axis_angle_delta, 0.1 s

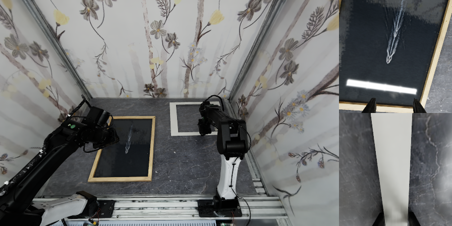R 417 -289 14, 3 0 -100, -100 -1 -3, 24. L 261 208 199, 33 -13 -93, 23 -95 22, 40. Camera -60 -60 803, 64 -1 -77, -1 -100 1

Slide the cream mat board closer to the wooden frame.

right position: -3.8 1.0 -1.5; rotation: 0.19 0.97 -0.13 1.6; gripper: 2.2
left position: 0.0 0.0 0.0; gripper: 4.0
